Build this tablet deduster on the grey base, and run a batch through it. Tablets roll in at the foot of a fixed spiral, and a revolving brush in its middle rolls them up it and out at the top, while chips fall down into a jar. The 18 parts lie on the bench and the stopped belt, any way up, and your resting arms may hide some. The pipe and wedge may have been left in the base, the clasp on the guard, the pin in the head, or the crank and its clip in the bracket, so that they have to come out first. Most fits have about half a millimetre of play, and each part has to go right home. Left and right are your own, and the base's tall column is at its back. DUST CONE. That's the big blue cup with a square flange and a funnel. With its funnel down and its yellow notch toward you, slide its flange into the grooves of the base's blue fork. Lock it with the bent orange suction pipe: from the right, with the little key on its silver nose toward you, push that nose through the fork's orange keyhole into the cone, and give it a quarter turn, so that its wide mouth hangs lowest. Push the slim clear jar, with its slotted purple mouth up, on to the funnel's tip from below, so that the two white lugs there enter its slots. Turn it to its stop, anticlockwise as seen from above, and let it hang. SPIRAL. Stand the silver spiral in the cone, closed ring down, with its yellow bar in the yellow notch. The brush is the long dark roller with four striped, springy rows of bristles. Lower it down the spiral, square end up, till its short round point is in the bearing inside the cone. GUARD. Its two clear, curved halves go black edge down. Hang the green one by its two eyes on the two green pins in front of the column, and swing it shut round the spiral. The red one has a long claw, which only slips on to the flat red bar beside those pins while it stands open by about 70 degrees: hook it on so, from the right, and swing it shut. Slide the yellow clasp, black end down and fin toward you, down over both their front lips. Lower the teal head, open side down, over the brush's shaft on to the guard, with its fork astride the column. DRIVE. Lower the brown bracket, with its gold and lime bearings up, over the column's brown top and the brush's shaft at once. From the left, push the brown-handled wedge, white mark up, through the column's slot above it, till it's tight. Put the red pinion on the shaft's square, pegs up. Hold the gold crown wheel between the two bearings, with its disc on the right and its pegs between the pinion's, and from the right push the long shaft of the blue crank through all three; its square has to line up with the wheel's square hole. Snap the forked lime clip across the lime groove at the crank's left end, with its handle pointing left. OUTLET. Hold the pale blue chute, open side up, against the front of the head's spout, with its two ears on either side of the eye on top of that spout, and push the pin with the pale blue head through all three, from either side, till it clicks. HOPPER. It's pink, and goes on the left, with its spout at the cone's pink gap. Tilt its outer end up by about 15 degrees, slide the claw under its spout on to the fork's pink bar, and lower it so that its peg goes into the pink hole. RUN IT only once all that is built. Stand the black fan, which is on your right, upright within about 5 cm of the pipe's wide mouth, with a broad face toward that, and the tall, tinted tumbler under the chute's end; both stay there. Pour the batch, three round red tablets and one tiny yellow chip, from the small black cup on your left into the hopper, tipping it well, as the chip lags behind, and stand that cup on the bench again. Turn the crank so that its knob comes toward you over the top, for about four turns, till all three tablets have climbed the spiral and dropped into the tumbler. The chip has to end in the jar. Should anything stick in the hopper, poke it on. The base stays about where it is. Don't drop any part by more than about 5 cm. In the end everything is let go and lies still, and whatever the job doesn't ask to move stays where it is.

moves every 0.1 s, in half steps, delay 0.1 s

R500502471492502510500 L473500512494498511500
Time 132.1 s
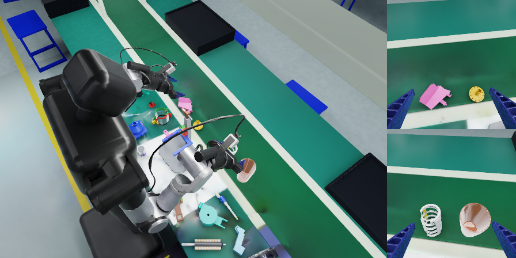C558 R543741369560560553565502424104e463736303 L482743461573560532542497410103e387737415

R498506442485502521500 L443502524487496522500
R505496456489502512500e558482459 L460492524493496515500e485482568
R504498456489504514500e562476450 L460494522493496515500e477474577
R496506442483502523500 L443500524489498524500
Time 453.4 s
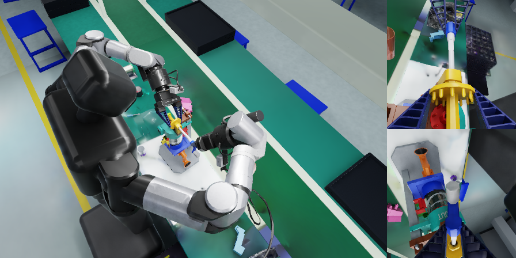C558 R497722369445581521426464443019e516660290 L480722390538547420426465443056e393685468

R494500507
R492500507
R492500508
R492500508
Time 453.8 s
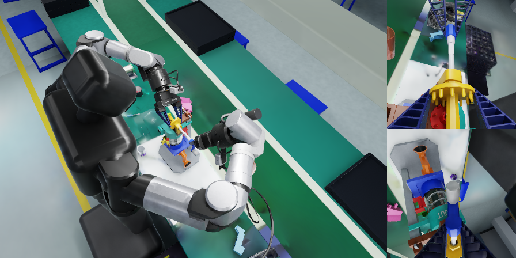C558 R495722370445581521426464443019e516660291 L480722390538547420426465443056e393685468

R494500509
R492500508
R492500508
R494500507
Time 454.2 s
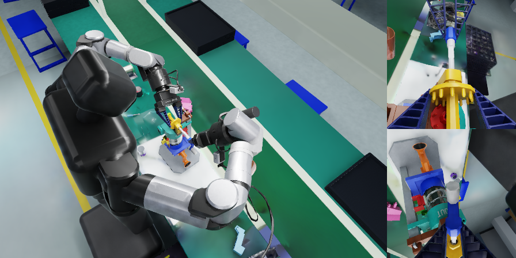C558 R494722372445581521426464443019e516660292 L480722390538547421426465443056e393685468

R494500507
R492500508
R492500508
R494500507
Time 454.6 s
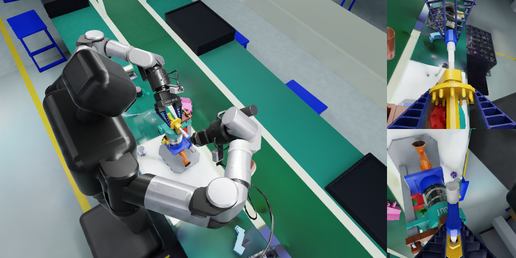C558 R493722373445581521426464443019e516661293 L480722390538547421426465443056e393685468

R494500507 L498500500500500500514
R492500508 L498500500500500500512
R492500510 L500500500500500500509
R492500508
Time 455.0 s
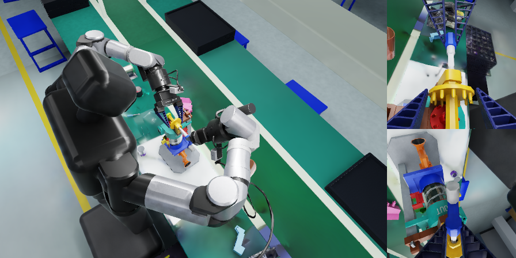C558 R492722375445581521426464443019e517661294 L480722390538547420425465443066e393685468

R492500508
R492498508
R492498508
R494500509
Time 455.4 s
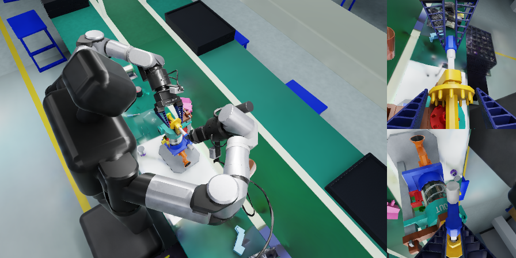C558 R491722376445581521426464443019e517661295 L480722390538547420425465443066e393685468

R492500508
R492500508
R494498509
R494500509
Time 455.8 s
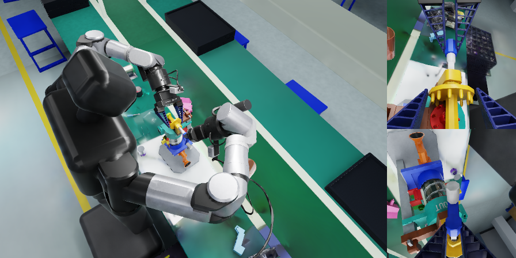C558 R489722378445581521426464443019e517661297 L480722390538547420425465443066e393685468

R494500509
R494500507
R495498505
R495500505
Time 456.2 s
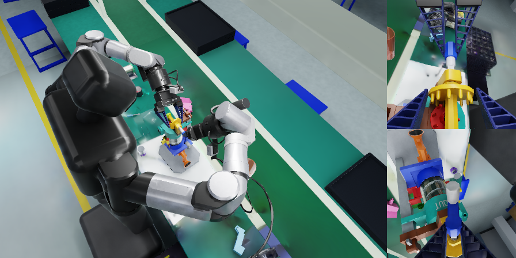C558 R488722379445581521426464443019e517661298 L480722390538547420425465443066e393685468

R495500505
R495500505
R495498505
R495498505
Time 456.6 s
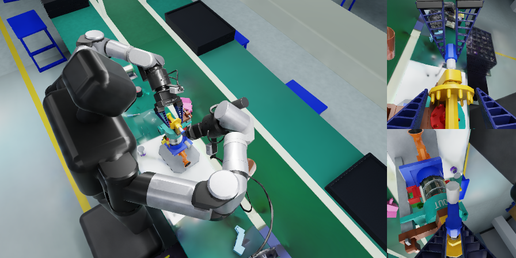C558 R488722380445581521426464443019e517661298 L480722390538547420425465443066e393685468

R494500507
R494500507
R495500505
R495500505
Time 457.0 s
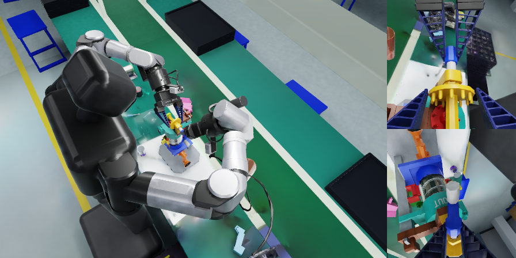C558 R487722381445581521426464443019e517661299 L480722390538547420425465443066e393685468

R494500507
R494500507
R495500505
R494500507
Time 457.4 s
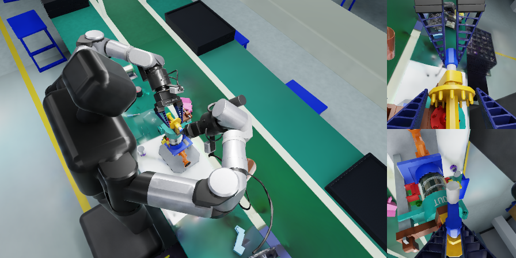C558 R486722382445581521426464443019e518661300 L480722390538547420425465443066e393685468

R492500510
R494500511
R500500500500500500490
R500500500
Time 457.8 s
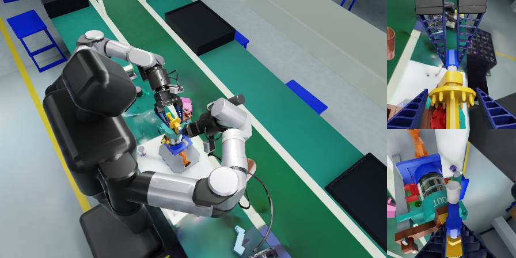C558 R486723382445581520426464443019e518661300 L480722390538547420425465443066e393685468

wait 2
R500498500500500498490
R502496498501500496490
hold
R500498500
R498500502
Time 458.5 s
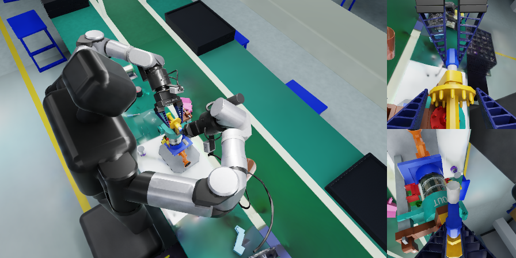C558 R486722382446582520426465443019e517661300 L480722390538547420425465443066e393685468

R497500503
R497498503
R497498503
R497500503
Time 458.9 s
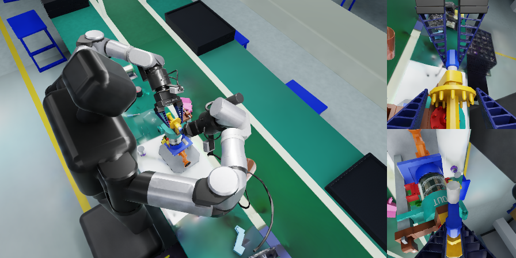C558 R486722382446582520426465443019e518661301 L480722390538547420425465443066e393685468

R497500505
R497498505
R497498503
R497500503
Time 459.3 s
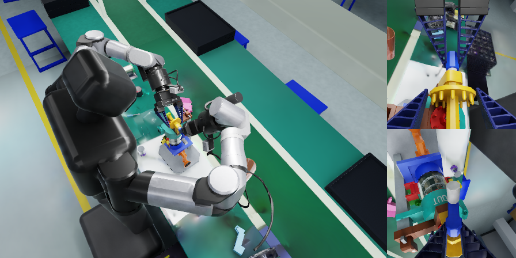C558 R485722383446582520426465443019e518661301 L480722390538547420425465443066e393685468

R497500505
R496498507
R496498507
R497500505
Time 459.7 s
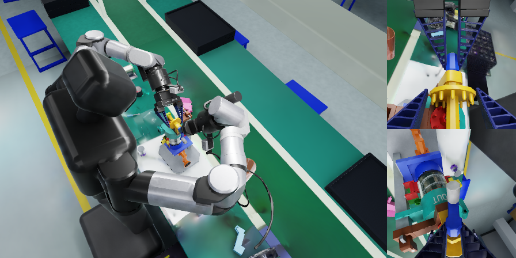C558 R484722384446582520426465443019e518661302 L480722390538547420425465443066e393685468

R497500505
hold
hold
hold
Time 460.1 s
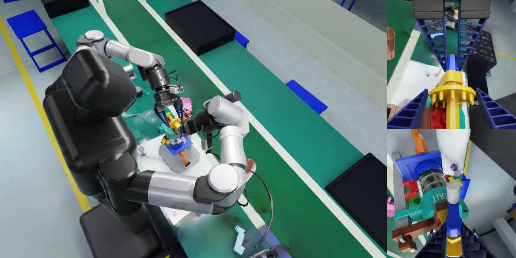C558 R484722384446582520426465443019e518661302 L480722390538547420425465443066e393685468

hold
R500498502502500500514
R500498502502500500512
R500500500500498500509
hold
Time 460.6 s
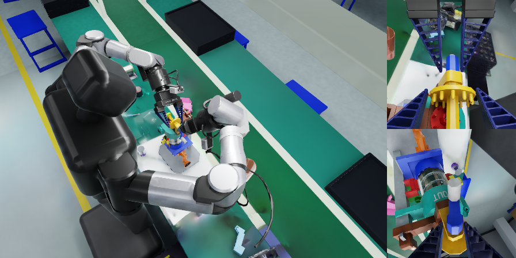C558 R484722385446582520426465442029e518661302 L480722390538547420425465443066e393685468

hold
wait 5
R507488497 L493492513
R513476495 L489486524
R526462493 L485478540
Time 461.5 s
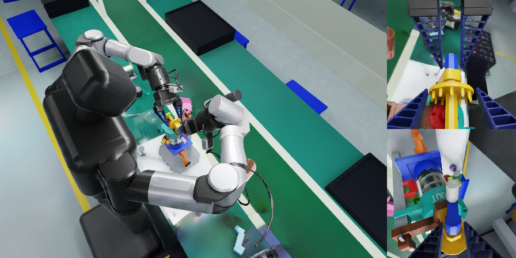C558 R485720384446582519426465442029e518660302 L479721392538547420425465444066e391683468

R530456492 L480474547
R525456497502506502540 L492464554501502496466
R518460504503508505540 L503456554500504492466
R512474503502506502540 L508466541500502492479
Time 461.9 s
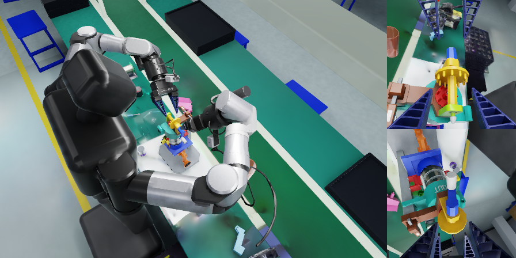C558 R490711383445580522425464444069e517657301 L477713403537546419423467446035e388680469

R499482514501514506540 L511466541501506488500
R488482526501522515528 L514460548502512482500
R487488520501516513512 L518464541501508484500
R487488522501518513500 L490492535509506486500
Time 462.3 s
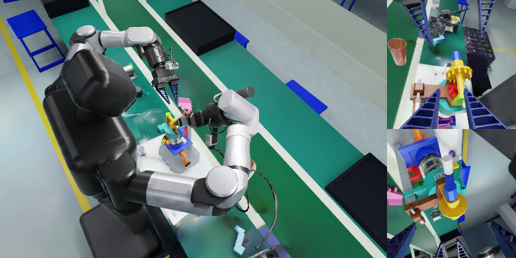C558 R488708387442576529422458454102e517657299 L478707411537544418416477450034e386679469

R481482529502526517500 L464512535518510481500
R481482529502526519500 L448528532522510482500
R482484525500522516500 L443536524522508482500
R487488520501518513500 L453532516517506487500
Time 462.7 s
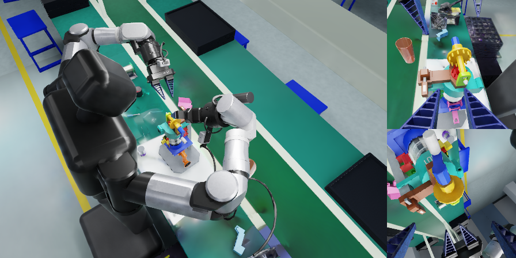C558 R485705392439569540421450466102e517658296 L470712417538551423412495453034e379675468

R486486519501518513500 L453530516517506489500
R485486523501520515500 L449534519521508486500e443452488
R486488519501516513500 L453530516517506487500e452452487
R492494508501508506500 L453532516517508489500
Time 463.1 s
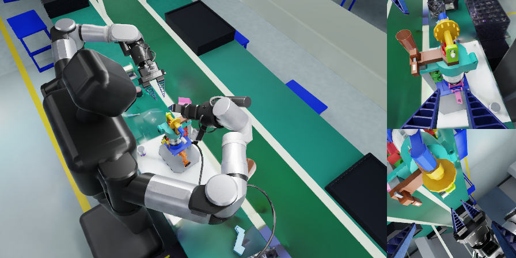C558 R483702397439562549422442476102e516658294 L459719422539558428409511459034e367666466

L447538519521510488500
L453532516516506491500
L454534514516508493500
L453536516518510492500
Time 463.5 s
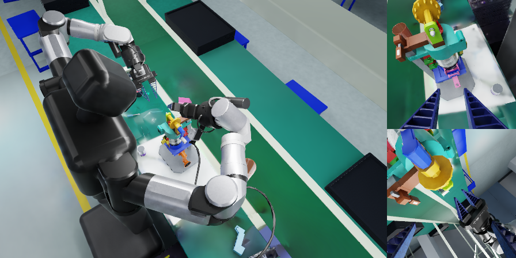C558 R482702397439562549422442476102e516658294 L450725426540563434409525468034e364653462

L465528511511506496500
L468530514510502502500
L460532514515508497500
L451540520520514494500
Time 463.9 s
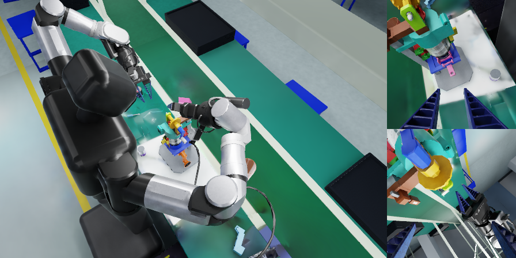C558 R482702397439562549422442476102e516658294 L444730429539568438408530474034e366641459

L457536517515510497500
L460536516515510499500
L453542518519516498500
L460536516515512499500
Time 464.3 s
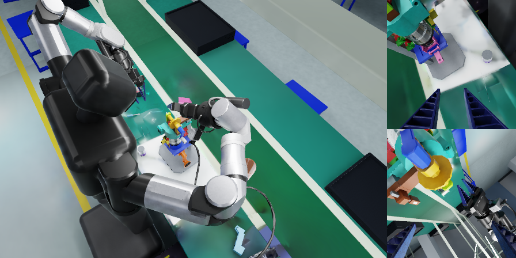C558 R482702397439562549422442476102e516658294 L434739434534575444407535489034e366637457

L460536516514512501500
L453544518520518502500
L460538514516514501500
L462538514514514503500
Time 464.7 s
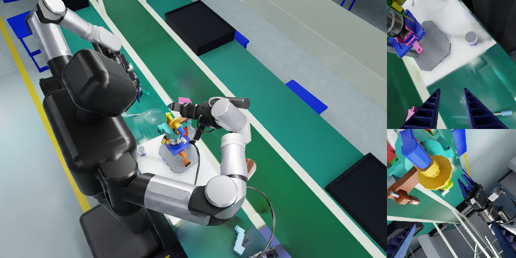C558 R482702397439562549422442476102e516658294 L427746437529581450406535502034e366636457

L455546519519518506500
L464538515516514503500
L465538511514514503500
L455546519519518506500
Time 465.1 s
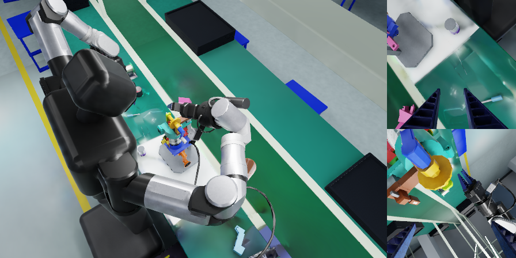C558 R482702397439562549422442476102e516658294 L417756442519589459407529520034e367637458

L465538511513516505500
L465538511513516505500
L459546518519518506500e518506510
L465538511515514505500e521504509
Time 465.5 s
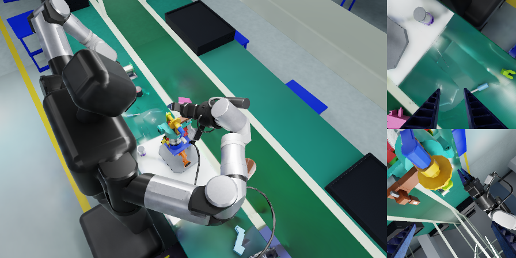C558 R482702397439562549422442476102e516658294 L410764446512594468409523533034e368639459

L463538510513516505500
L457546517518520504500
L463538510513514505500
L461538508513514505500e607494515
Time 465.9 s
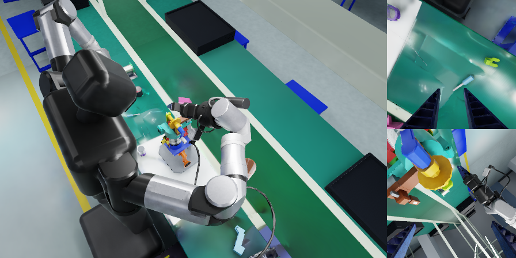C558 R482702397439562549422442476102e516658294 L401773451505598481413514547034e384641461

L458546515518520504500e755514505
L455540498510518508500
L446548513516518510500e666574491
L446546513516518510500
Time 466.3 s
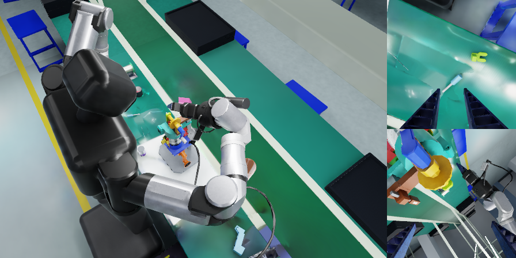C558 R482702397439562549422442476102e516658294 L395780454501599490419507558034e408645462

L455538511513514507500
L476522505507508504500e507534506
L487522501e485522511
L498526500502500498500
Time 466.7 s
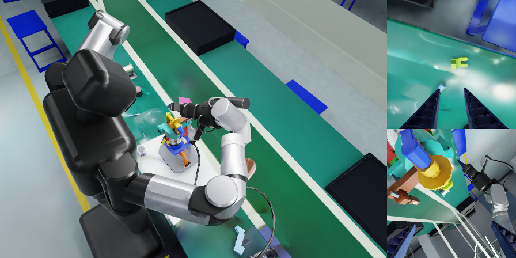C558 R482702397439562549422442476102e516658294 L389787455497600497423500563034e417657462

L496526499
L496522499e488518508
L498518502500502500500e481510510
L500514500
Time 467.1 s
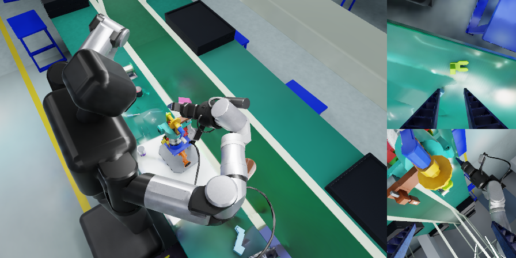C558 R482702397439562549422442476102e516658294 L388791456497600498423500564034e416661463

L500512500
L498510500
L500510500502502500500
L500512500
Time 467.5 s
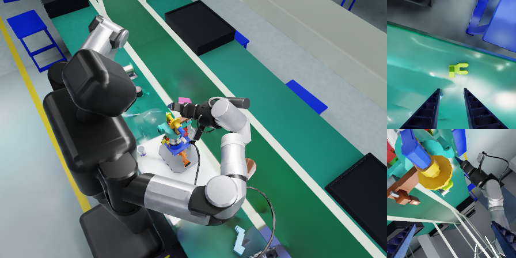C558 R482702397439562549422442476102e516658294 L388793456497600498424499565034e414662464

L500508500e480500508
Le476492509
hold
L504500501
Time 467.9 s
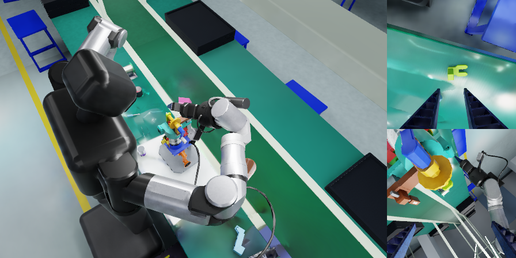C558 R482702397439562549422442476102e516658294 L388794456497600498424499565034e413664465

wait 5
L500516498
L500528498
L499530496500502500500
L498526498
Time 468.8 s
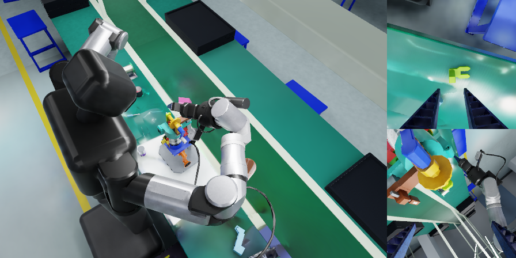C558 R482702397439562549422442476102e516658294 L388799455497600499424499565034e413667465

L497520497e487518505
L498516500500502500500e482512506
L498514498
L498512498
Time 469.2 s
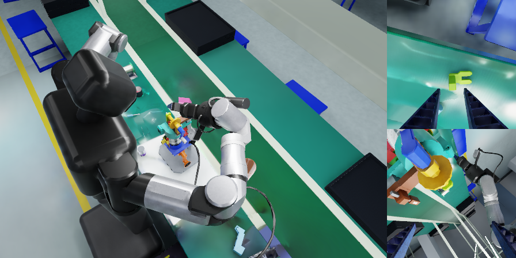C558 R482702397439562549422442476102e516658294 L388802455498600499425499566034e412670465

L498512498
L498512498
L498510498e487508503
L498506500500502500466e487502505
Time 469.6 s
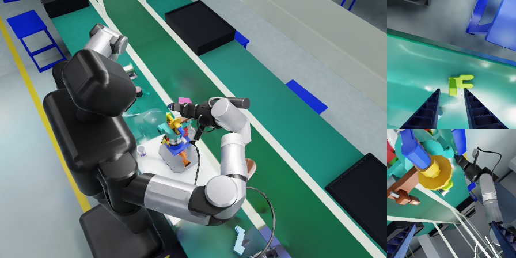C558 R482702397439562549422442476102e516658294 L388804455497600499425499566034e412672466

L500502500500500500466
L498500498500500500480
L498500498500500500492
L498500498500500500492
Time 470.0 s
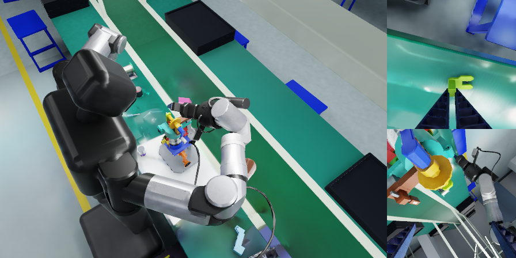C558 R482702397439562549422442476102e516658294 L388804456498600499425499566009e410672466

L497500497500500500492
L497500497
hold
hold
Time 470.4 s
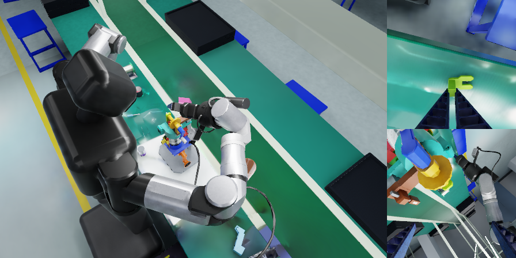C558 R482702397439562549422442476102e516658294 L388804455498600499425499566009e410671466

hold
L500482500
L500466500
L502442500
L500428500
L502424500
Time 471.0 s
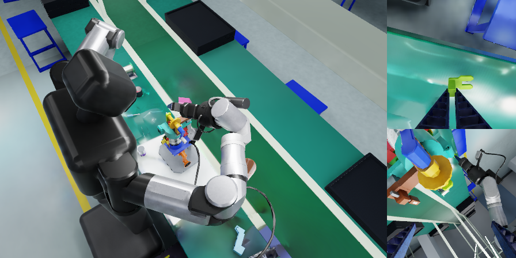C558 R482702397439562549422442476102e516658294 L388792455498600499425499567009e409660466

L502424500
L502456500
L502486500
hold
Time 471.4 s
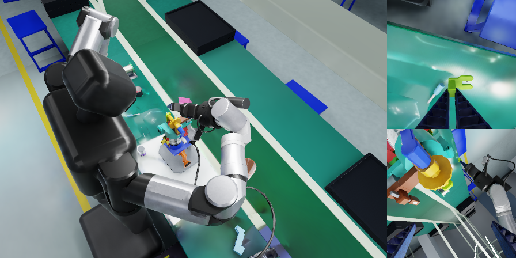C558 R482702397439562549422442476102e516658294 L388784455498600499425499566009e407651465

hold
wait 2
L504500499e496498501
L510498494495498497492e483492502
L519496488489498494492e464484504
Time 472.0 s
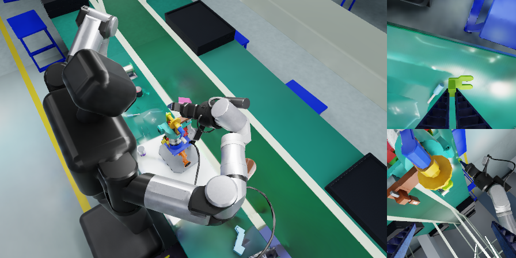C558 R482702397439562549422442476102e516658294 L389784453499600496425502566009e403650465

L523494491490498492492e446480505
L531492488488496487492e431480505
L536490487487498485491e416480502
L535488489485500484491e402486497
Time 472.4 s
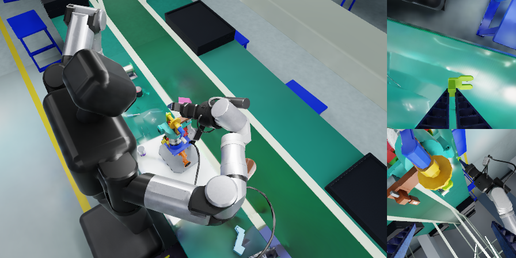C558 R482702397439562549422442476102e516658294 L394782449507599485425515564009e389647465

L535488489487502485491e395494493
L529490496490502488491e390508486
L528492496490504488491e387522482
L523500505494506489491e383538474
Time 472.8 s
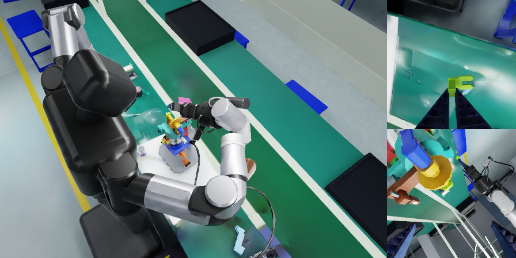C558 R482702397439562549422442476102e516658294 L398780447514596477428526565009e370649463

L520506511498504491491e394554471
L515512516499502494491e409564468
L515518516503500497491e421572466
L511524517e436578466
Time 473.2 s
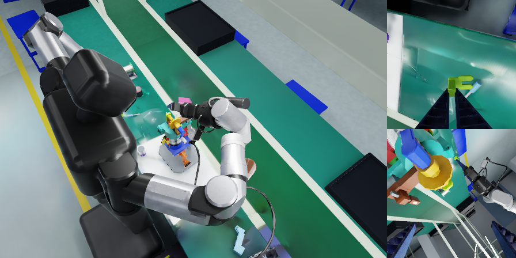C558 R482702397439562549422442476102e516658294 L400783448516596476431529567009e350660457

L513524515504498499491e450580467
L513524517e464576468
L512522513504496501491e475570472
L509520514505496503491e485558476
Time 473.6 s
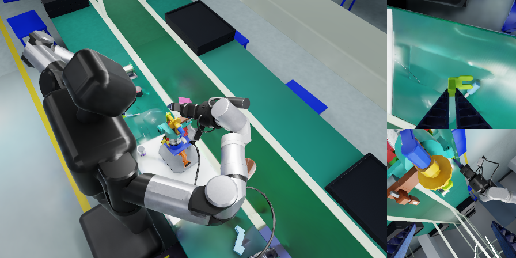C558 R482702397439562549422442476102e516658294 L401789450515596478430526567009e341676450

L510514510e491544484
L507508508e498526491
L503504507e498510498
L501500504
